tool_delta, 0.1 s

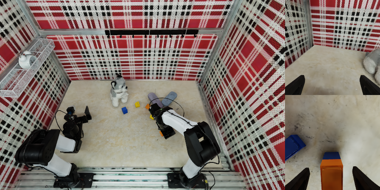R 148 831 385, 27 95 12, 42 -1 -91, 71. L -405 746 490, -18 3 98, 98 -6 18, 95. Camera 887, 0 78 63, 100 1 0

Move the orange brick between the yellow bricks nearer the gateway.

R505503498500503501501 L500500500
